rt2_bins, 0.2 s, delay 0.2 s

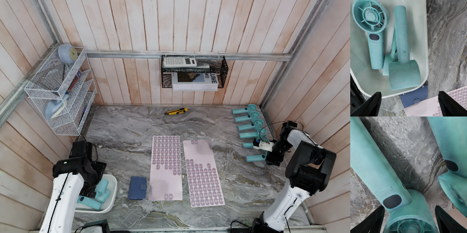R 353 -484 33, 9 -2 -100, 86 -50 9, 78. L 194 343 143, 21 6 -98, 96 -21 19, 79. Camera -93 48 896, 64 -3 -76, -2 -100 3

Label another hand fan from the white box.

0 122 147 139 124 122 133 44 128 128 128 128 128 128 41
